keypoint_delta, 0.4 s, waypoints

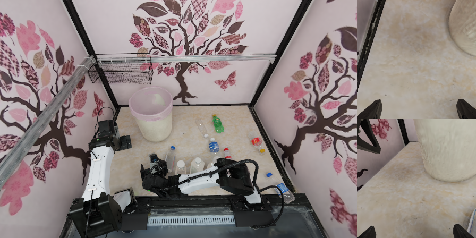R -155 723 320, -47 32 82, 88 18 43, 84. L -325 678 409, -14 86 50, 96 0 26, 83. Camera 868, -1 75 66, 100 1 0

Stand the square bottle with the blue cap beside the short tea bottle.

R507446558501555469511586448 L500500500504500501496500499
